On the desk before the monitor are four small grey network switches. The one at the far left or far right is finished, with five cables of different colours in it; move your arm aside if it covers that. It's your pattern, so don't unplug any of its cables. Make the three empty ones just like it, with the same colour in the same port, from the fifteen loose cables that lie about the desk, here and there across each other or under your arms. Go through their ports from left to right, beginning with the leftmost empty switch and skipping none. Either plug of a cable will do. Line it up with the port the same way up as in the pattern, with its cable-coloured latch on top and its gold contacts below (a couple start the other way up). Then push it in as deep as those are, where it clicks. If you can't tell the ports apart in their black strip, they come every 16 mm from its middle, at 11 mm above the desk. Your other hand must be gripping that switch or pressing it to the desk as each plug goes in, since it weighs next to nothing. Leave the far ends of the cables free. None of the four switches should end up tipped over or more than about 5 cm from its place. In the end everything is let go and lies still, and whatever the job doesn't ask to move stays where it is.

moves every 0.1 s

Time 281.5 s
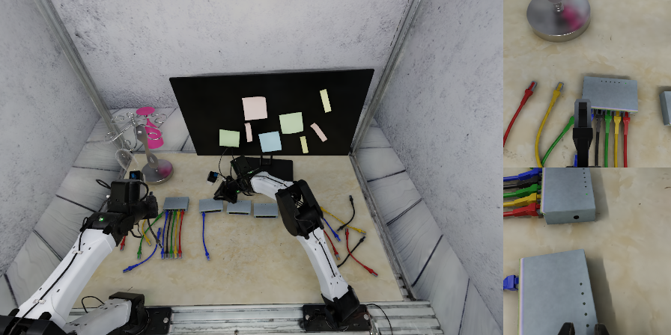C548 R457708397422563505507500600011 L412670365488569571599502515006

L529493475500495501495
L528495476500494501495
L527495477500494501495
L526495478501493501495
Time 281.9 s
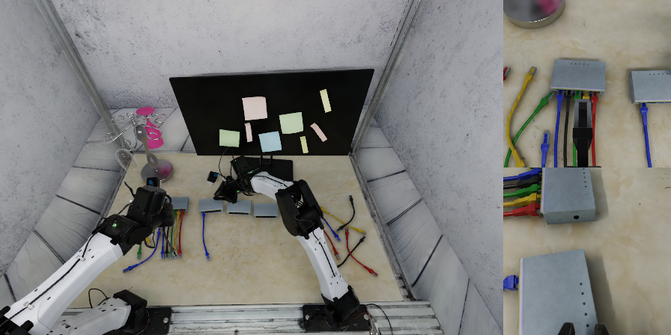C548 R457708397422563505507500600011 L426671359490570571599503512006

L526495480502493501495
L526497481502492501495
L525500482501492501495
L524501484502492501495
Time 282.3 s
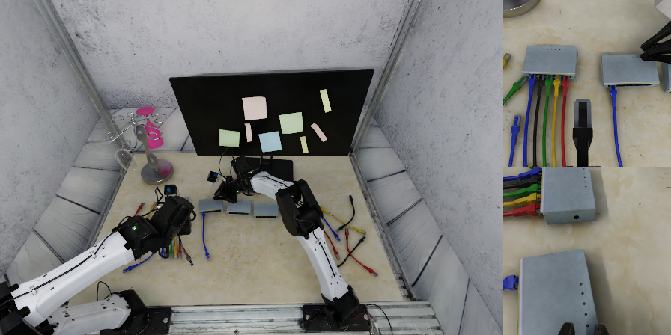C548 R457708397422563505507500600011 L438672354490571570599503511006

L523503486502493501495
L524506488503493501495
L522511492503494500495
L522516496503494500495
